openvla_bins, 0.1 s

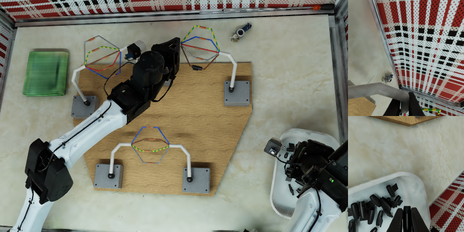R 333 85 816, 7 -32 94, 34 -88 -32, 10. L 7 -206 881, 41 -76 51, -3 -57 -82, 10. Camera 942, -14 -26 -95

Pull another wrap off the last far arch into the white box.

132 132 133 124 130 131 0 128 128 128 128 128 128 0
